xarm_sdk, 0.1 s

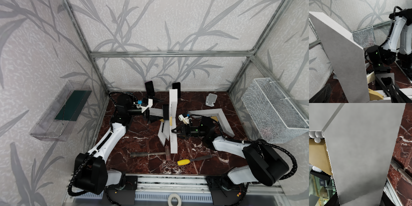R 232 -9 206, 0 100 -6, 14 -6 -99, 41. L 285 63 362, 1 -100 1, -96 -1 -26, 85. Camera -89 80 892, 62 3 -79, 1 -100 -3
right.set_servo_cartesian([231.6, -9.4, 206.3, -93.6, -8.2, 0.4])
right.set_gripper_position(383)
left.set_servo_cartesian([285.1, 63.5, 362.3, -88.4, -74.6, 178.9])
left.set_gripper_position(794)

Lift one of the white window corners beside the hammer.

right.set_servo_cartesian([229.7, -7.6, 228.6, -90.5, -14.2, 0.2])
right.set_gripper_position(249)
left.set_servo_cartesian([285.3, 63.5, 359.3, -89.0, -75.3, 179.5])
